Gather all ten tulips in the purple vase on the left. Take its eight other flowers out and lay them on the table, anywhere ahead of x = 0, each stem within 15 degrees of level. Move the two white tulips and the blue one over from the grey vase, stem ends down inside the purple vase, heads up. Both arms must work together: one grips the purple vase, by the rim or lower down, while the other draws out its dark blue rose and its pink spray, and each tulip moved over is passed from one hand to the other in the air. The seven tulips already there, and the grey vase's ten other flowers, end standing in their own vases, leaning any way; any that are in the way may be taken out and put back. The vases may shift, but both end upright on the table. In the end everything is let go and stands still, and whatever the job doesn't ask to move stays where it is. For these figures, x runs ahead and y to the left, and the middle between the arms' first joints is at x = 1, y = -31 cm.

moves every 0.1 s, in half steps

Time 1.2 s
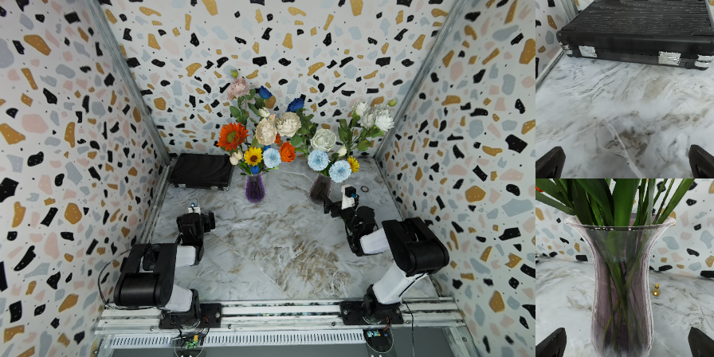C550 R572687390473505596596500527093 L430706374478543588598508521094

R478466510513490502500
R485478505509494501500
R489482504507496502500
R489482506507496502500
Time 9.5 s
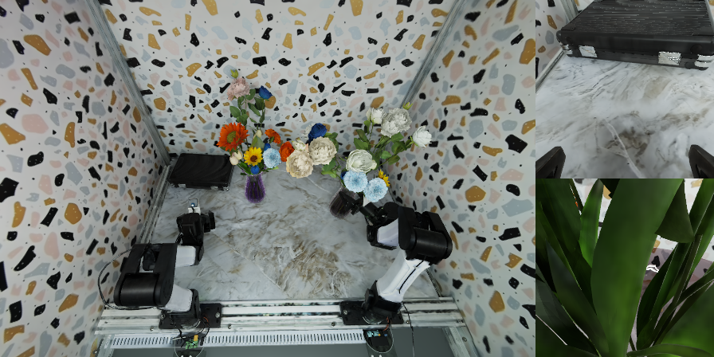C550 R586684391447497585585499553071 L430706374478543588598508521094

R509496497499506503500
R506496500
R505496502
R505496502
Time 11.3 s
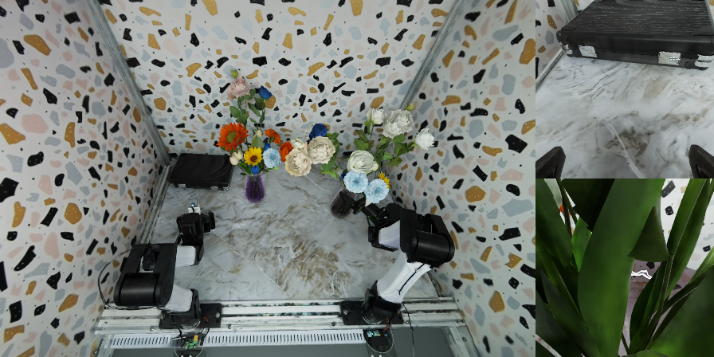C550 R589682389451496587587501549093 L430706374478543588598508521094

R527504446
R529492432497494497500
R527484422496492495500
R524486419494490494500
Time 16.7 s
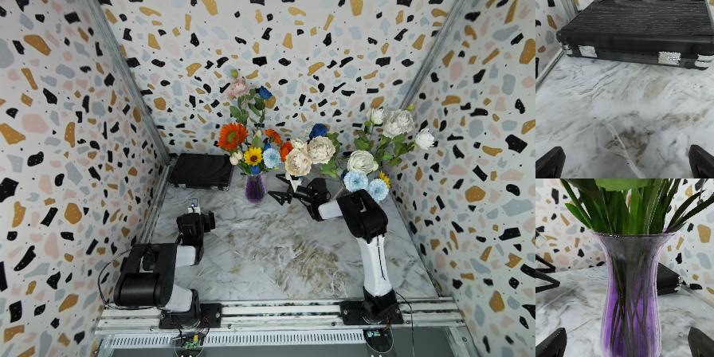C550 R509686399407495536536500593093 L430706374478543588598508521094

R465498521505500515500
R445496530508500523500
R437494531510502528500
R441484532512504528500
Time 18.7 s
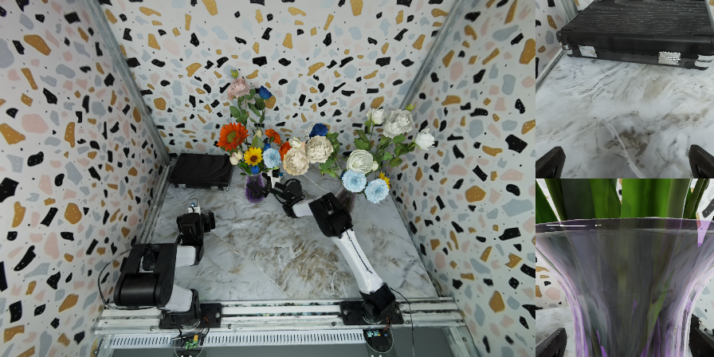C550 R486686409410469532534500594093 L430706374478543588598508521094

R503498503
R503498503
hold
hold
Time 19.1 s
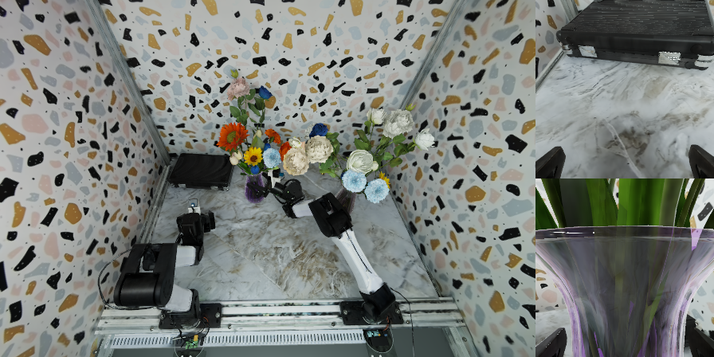C550 R486685410412468534536500593093 L430706374478543588598508521094

R502502499500500500495
R500502500499500498495
R500504500499500498492
R500504500499500498492
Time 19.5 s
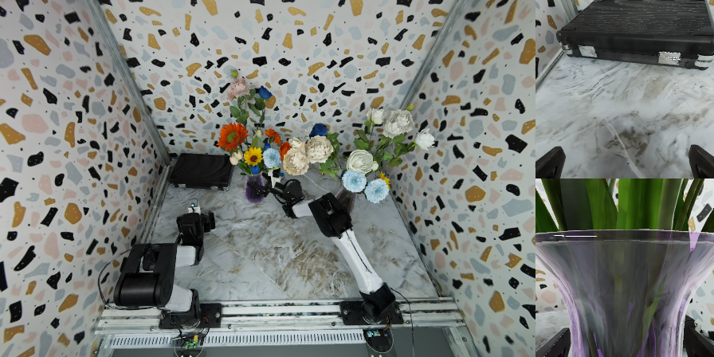C550 R486685410412468534536500593084 L430706374478543588598508521094

R500504500499500498492
R500504500499500498492
R500504500499500498492
R500504500499500498492
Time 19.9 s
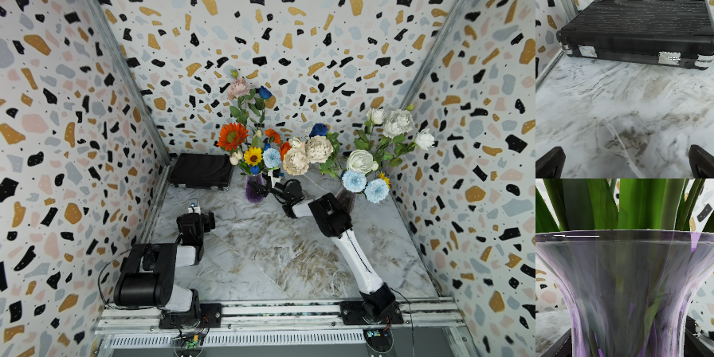C550 R486685410412467534536500593075 L430706374478543588598508521094

R500504500497500499492
R500504500497500499495
R500504500497500499495
R500504500497500499506
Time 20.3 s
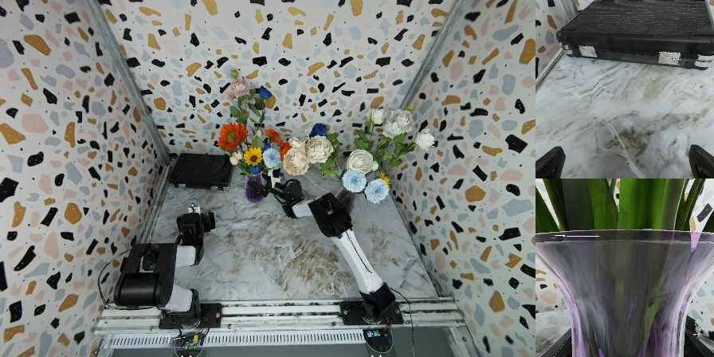C550 R486685410412467534536500593075 L430706374478543588598508521094

hold
R500504500
hold
R500504500
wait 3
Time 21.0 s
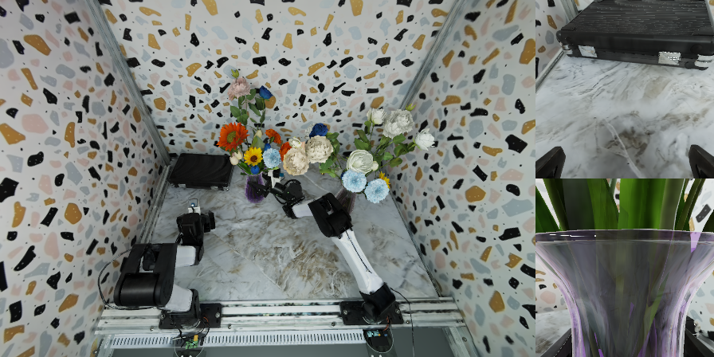C550 R486685410412467534536500593075 L430706374478543588598508521094

hold
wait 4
R487502492499508498500 L502478493501510504477
R473500484499518498500 L505456485505520509477
R456500473500528500500 L507430478509532514488
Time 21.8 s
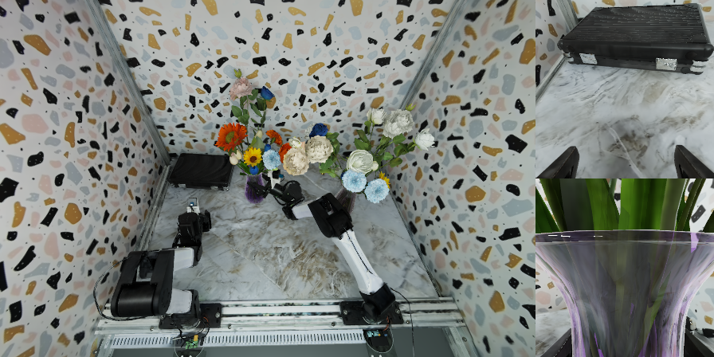C550 R486685409414468540542500591075 L429700373481539590598509517071

R442498468500534500500 L511424473508540516500
R447498470500526500500 L517460475499534515500
R444498469500528500500 L525470474495538515500
R447500470500532500500 L527466473493544517500
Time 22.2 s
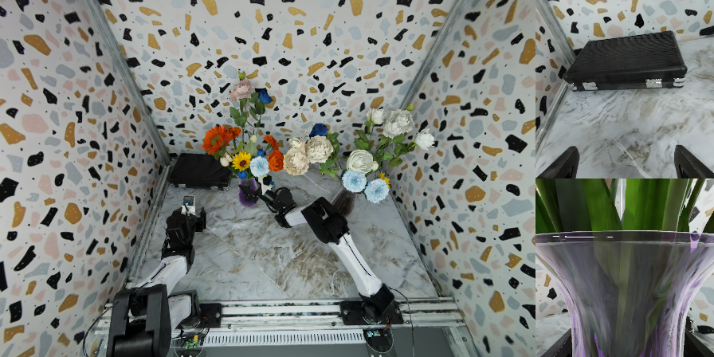C550 R478685404421468552555500584075 L430690370492534594599516503071

R462500482500528500500 L520466478497536514500
R455502476499532498500 L523440481504540516500
R449502471499536498500 L529436481504546516500
R444502467499542498500 L527426475504550518500
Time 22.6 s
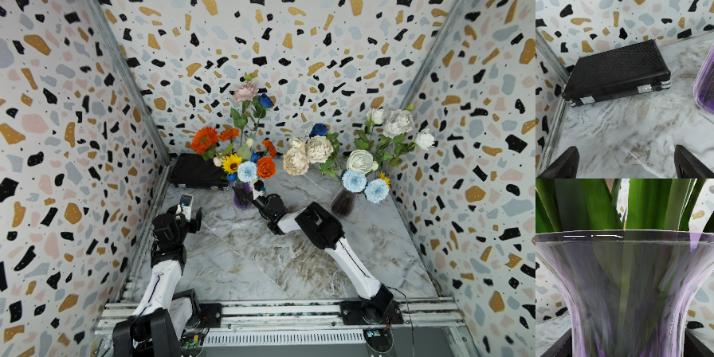C550 R473685401431467565568500573075 L430680367504531595596524488071

R435500460501542497500 L534418475507554521500
R438500465501538497500 L541426472507558521500
R449502471502536499500 L543434472505558519500
R475502490503528501500 L545438471507558519500
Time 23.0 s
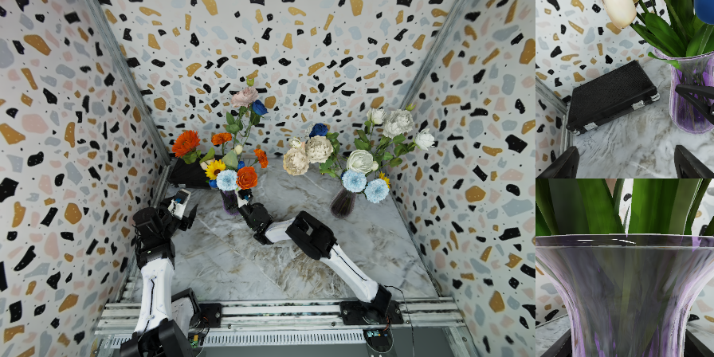C550 R462685394441470575579499561075 L432667364522527594589535469071

R494502502504520501500 L547434470509558518500
R503502509504512501500 L547438472509558518500
R503502509505508502500 L547438472509558518500
R503502509504508501500 L550440474511558517500
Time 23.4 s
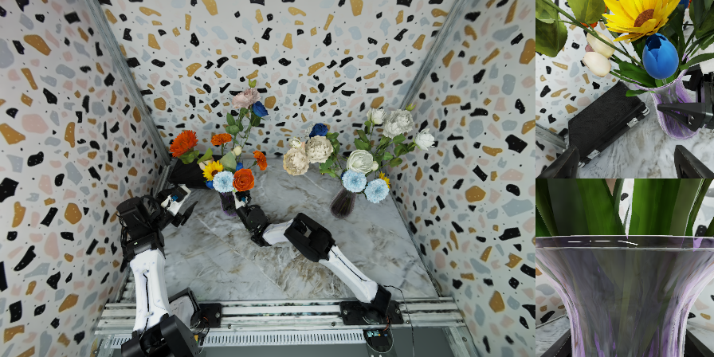C550 R462685394444470577581500559075 L435656362542525587574546451071

R503502509506508500500 L552442473512556517500
R504502505506506500500 L556446472512556517500
R503502503504506501500 L556446473514554516500
L561446476514554514500
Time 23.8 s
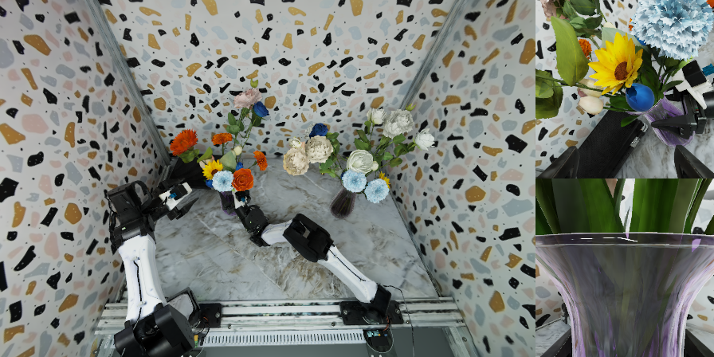C550 R462685394446468578582500557075 L441646361559524577555558440071

L561452476513550512500
L551468477509540507500
L545474477506534506500
L541476479506530504500
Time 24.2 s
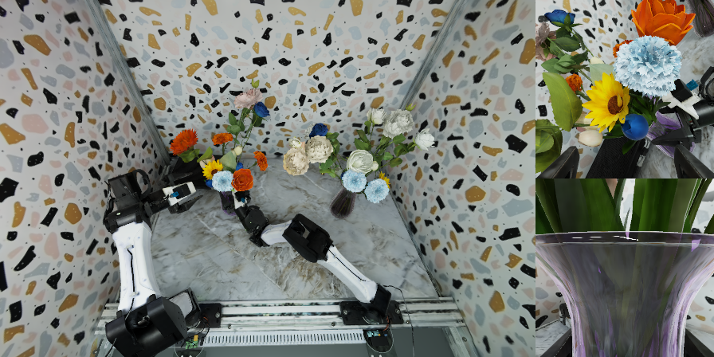C550 R462685394447468578583500556075 L447640360570525567538566435071

L538472482505530502500
L534474482504526501500
L526482484501520497500
L526486482501518497500
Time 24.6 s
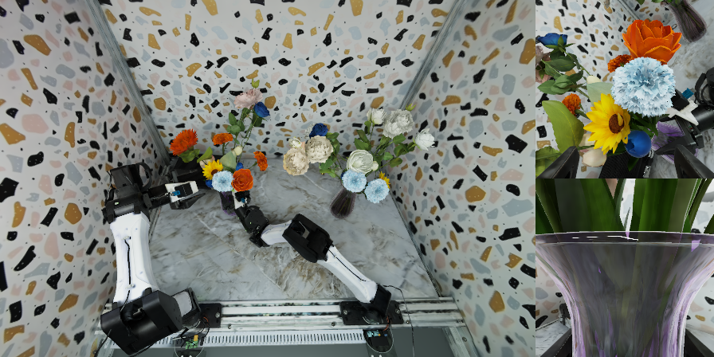C550 R462685394447468578583500556075 L450637360575526561529570434071

L524484485501516497500
L522480486501518497500
L523480487501518497500
L522482486501516496500
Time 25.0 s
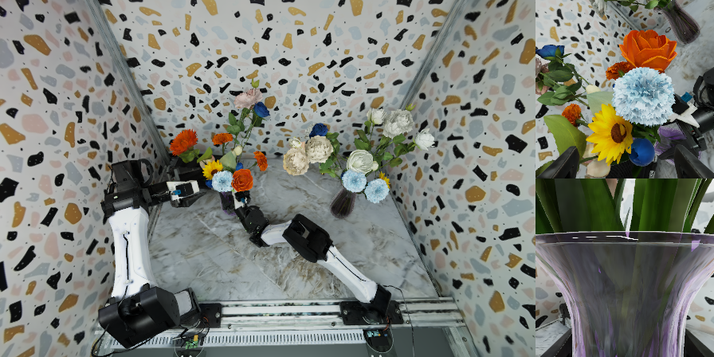C550 R462685394447468578583499556075 L452635360578527557523572435071

L520488484498514494500
L516488486497510492500
L512490487497508492500
L511492490497508492500
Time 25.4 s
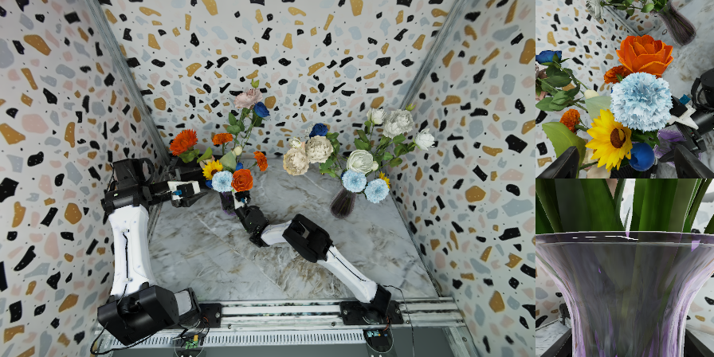C550 R462685394447468578583499556075 L453634359579527555521573435071

L511492490497506492500
L511490490497506491500
L509492490497506492500
L506492494498504494500
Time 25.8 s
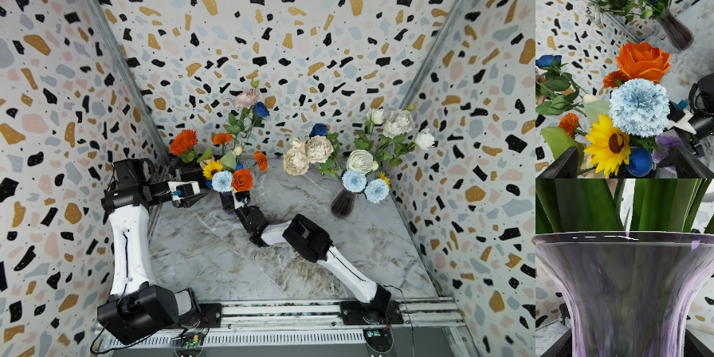C550 R462685394447468578583499556075 L454634358581526553521572434071

L503496497
hold
hold
hold
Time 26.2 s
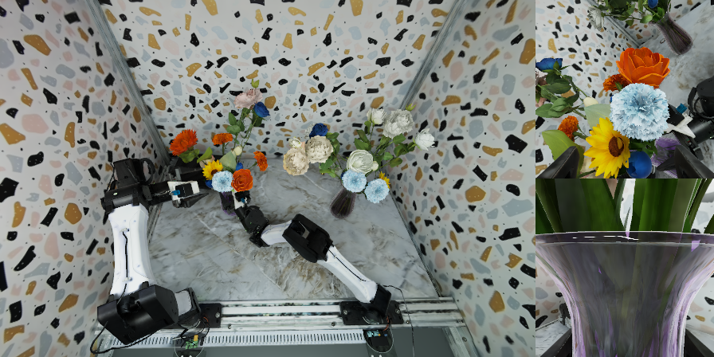C550 R462685394447468578583499556075 L454633358581525553521571433071

hold
R500502500499498498518 L511510507501500502500
R500502500499498498518 L525520510504500505500
R499496498499488503512 L538530518506500506500
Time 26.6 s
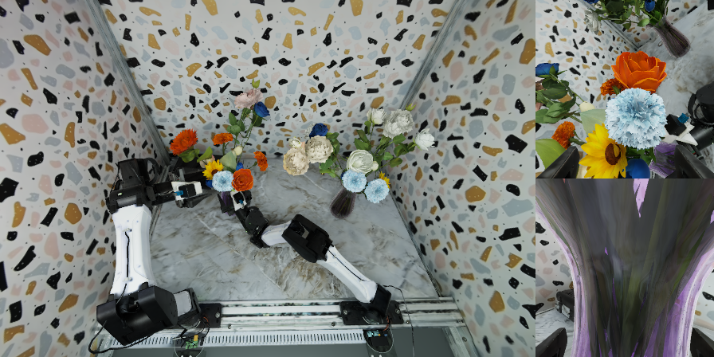C550 R461690394445472579583493555092 L458635358583525550519571432071

R501472497500476513500 L540534524510498509500
R503458497502470516500 L537524533512494509500
R504452499500470519500 L529518540511490507500
R501442496502470523500 L521512541508488506500
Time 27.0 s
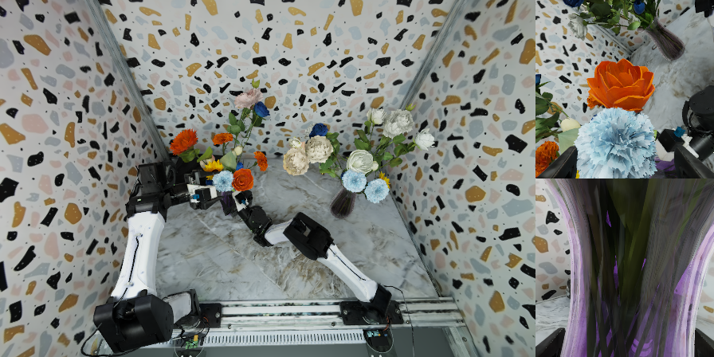C550 R461694395437475573577492564093 L466640360585525547515573433071

R499436492502474523500 L513506536508486506500
R501434491502476523500 L509504531508486506500
R502434493502478523500 L506506528506488504500
R502430493502480523500 L505506526503488503500
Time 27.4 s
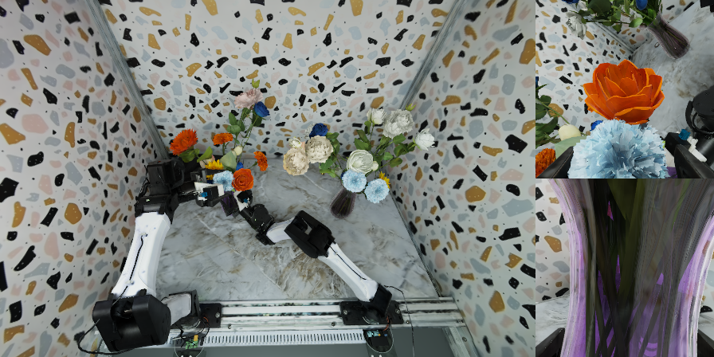C550 R461694394430476568571492570093 L470640363584525548515574435071

R502428493502480523500 L504504524503488503500
R504430492502480523500 L504508524503490503500
R504428494502480523500 L504512524501490502500
R504428494502484523500 L500512523501490502500
